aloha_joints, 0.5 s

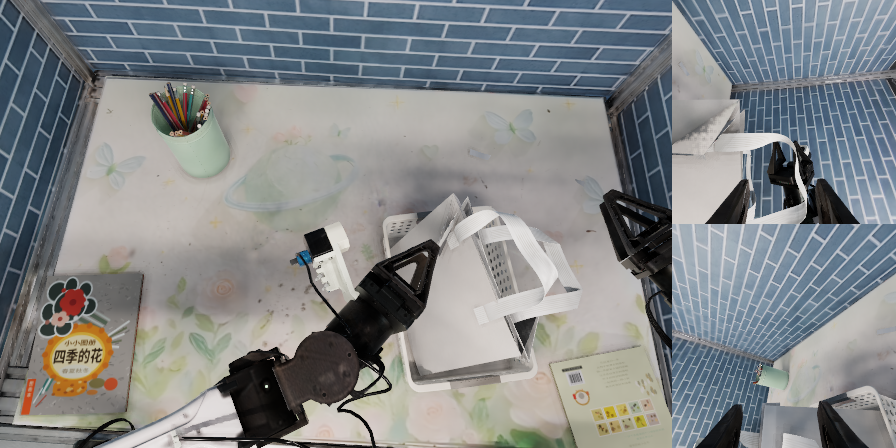R joints -28 76 50 10 -62 49, 377 -346 293, 83 55 -12, 16 -44 -88, 53. L joints -61 91 59 30 -23 -86, 290 -98 310, 78 -63 -3, -3 -9 100, 46. Camera 147 -1 796, 34 1 -94, 6 -100 1
[-1.067, 1.585, 1.034, 0.524, -0.406, -1.495, 0.50, -0.491, 1.318, 0.872, 0.166, -1.087, 0.856, 0.58]

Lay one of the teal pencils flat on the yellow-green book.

[-0.909, 1.510, 1.030, 0.239, -0.297, -1.310, 0.41, -0.324, 1.249, 1.028, 0.072, -0.913, 0.722, 0.59]
